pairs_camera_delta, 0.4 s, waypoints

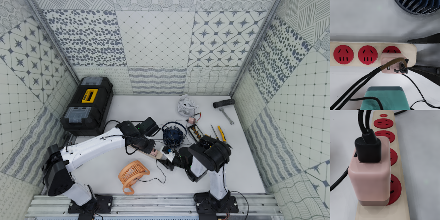R -22 272 886, -84 -7 54, 43 -70 57, 46. L -92 191 778, 13 43 89, 91 30 -28, 40. Camera 884, 0 -62 -78

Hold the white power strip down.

R: position x=+16 y=+7 z=-6 rotation rx=+0.0 ry=-1.0 rz=-1.3 grip=-7 | L: position x=+2 y=+5 z=+8 rotation rx=+0.7 ry=+0.7 rz=-0.5 grip=-40
